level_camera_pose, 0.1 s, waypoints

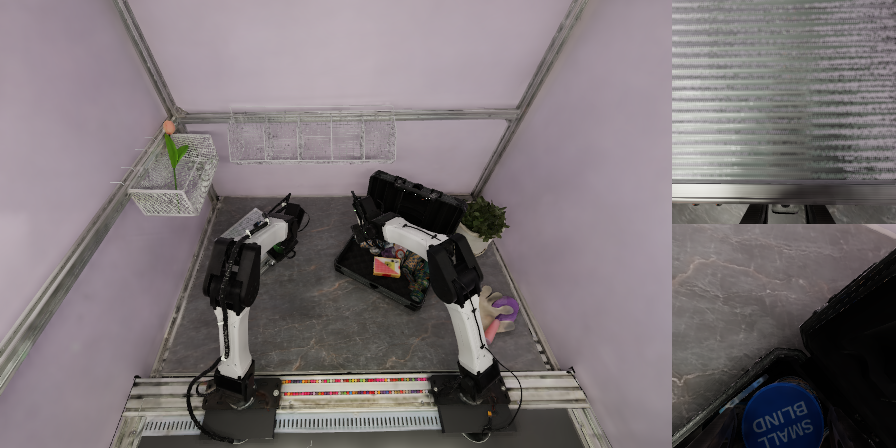R 106 808 627, -6 81 59, 94 -16 31, 57. L -209 826 539, -34 91 23, 59 1 81, 24. Camera 879, 0 78 63, 100 0 0
R527702407494581559594484531057 L448707385466591523559501581024

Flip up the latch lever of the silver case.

R527702407495581558593483531058 L449708384441570541558501582009
